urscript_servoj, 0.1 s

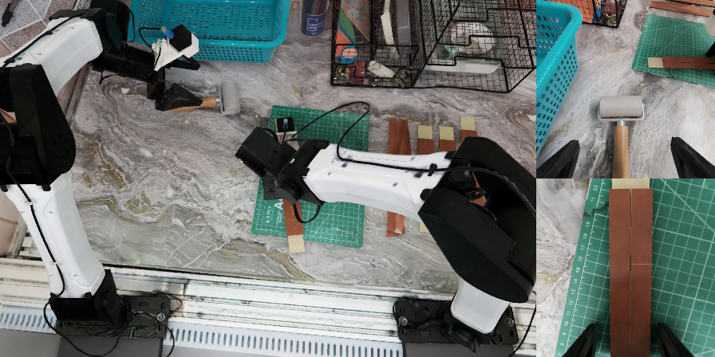R joints 54 111 66 -29 16 45, 267 -13 18, 36 4 -93, 10 -99 0, 52. L joints 1 128 100 -55 52 79, 451 180 95, 8 -78 -62, -99 -14 4, 86. Camera -1 -3 721, 36 4 -93, 2 -100 -4
servoj([0.9466, 1.9403, 1.1570, -0.5122, 0.2795, 0.7926]) # right
rq_move(103) # right
servoj([0.0234, 2.2382, 1.7522, -0.9591, 0.9052, 1.3717]) # left
rq_move(3) # left

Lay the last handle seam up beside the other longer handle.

servoj([0.9477, 1.9394, 1.1379, -0.4982, 0.2818, 0.7885]) # right
servoj([0.0265, 2.1992, 1.7612, -0.9785, 0.9000, 1.3778]) # left
rq_move(0) # left
